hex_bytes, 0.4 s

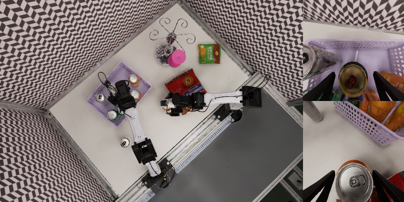R 97 1294 151, -62 79 -4, -7 0 100, 84. L -215 1267 234, -51 77 39, 61 1 79, 84. Camera 1382, 0 99 14, 100 0 0

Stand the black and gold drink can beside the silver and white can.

7F67FE80C8057F07F90F27FD7FF8008027F48040D5
